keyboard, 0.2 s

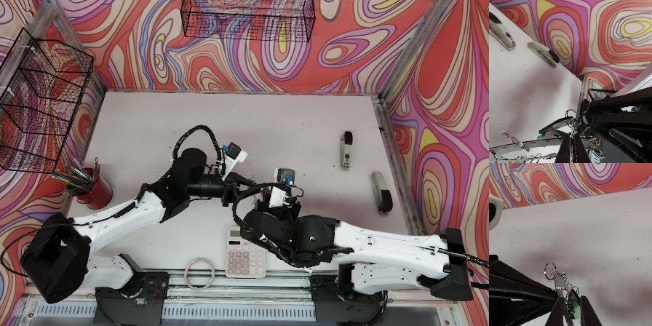R 71 687 317, -13 45 88, 98 21 4, 13. L 37 707 332, 97 23 4, 18 -64 -75, 1. Camera 932, 1 87 50, 100 -1 0

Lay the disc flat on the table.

R> x1 L> x1
